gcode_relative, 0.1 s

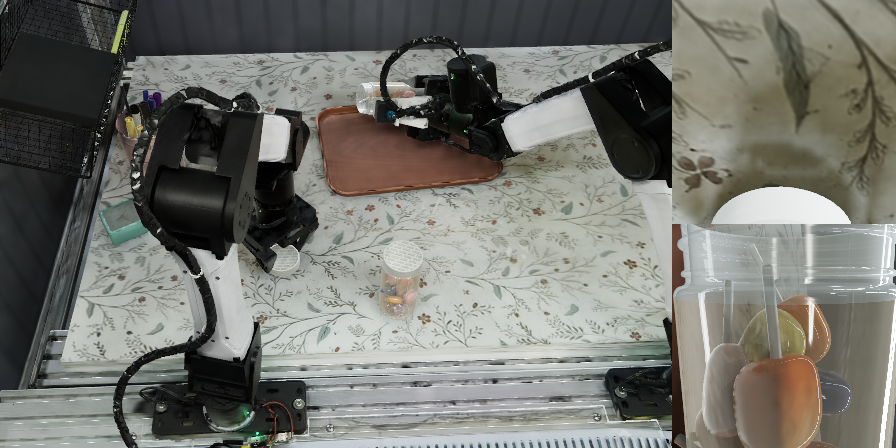R 523 23 87, 79 50 -35, 46 -10 88, 54. L 244 241 19, -2 0 -100, 66 -75 -1, 57. Camera -399 182 861, 64 -3 -77, -4 -100 0

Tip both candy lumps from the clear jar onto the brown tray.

T1 G91 G1 X-1.6 Y-0.9 Z-0.6 A-1.9 B-0.3 C0.2 S12.8
T2 G91 G1 X0.0 Y0.0 Z0.0 A0.0 B0.0 C0.0 S80.4
